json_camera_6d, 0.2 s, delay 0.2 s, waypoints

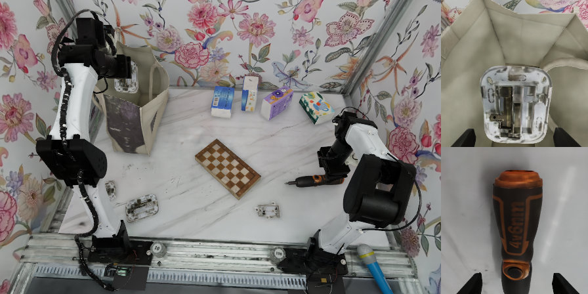R 371 90 881, 0 58 81, 10 81 -58, 61. L -334 -256 825, -4 -19 98, 100 -1 4, 67. Camera 859, 0 -55 -83
{"right": {"position": [0.371, 0.090, 0.881], "rotation": [0.994, -0.087, 0.059, 0.105, 0.807, -0.581], "gripper": 0.061}, "left": {"position": [-0.334, -0.256, 0.825], "rotation": [-0.001, -0.982, -0.190, 0.999, -0.008, 0.036], "gripper": 0.067}}

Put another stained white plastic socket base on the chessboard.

{"right": {"position": [0.371, 0.089, 0.881], "rotation": [0.994, -0.086, 0.060, 0.105, 0.800, -0.591], "gripper": 0.062}, "left": {"position": [-0.334, -0.269, 0.824], "rotation": [-0.019, -0.971, -0.237, 0.999, -0.026, 0.027], "gripper": 0.069}}
